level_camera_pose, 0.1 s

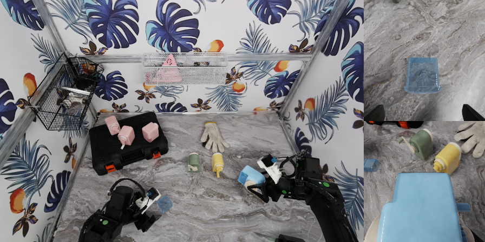R 279 697 323, -65 62 43, 67 22 71, 80. L -117 809 266, 58 70 42, 59 -1 -81, 82. Camera 872, 0 74 67, 100 0 0
R570674331435562543567522571080 L471702317558570542559499419082

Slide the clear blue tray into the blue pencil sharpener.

R570674331435562543567522571039 L473708318557570542560499420083
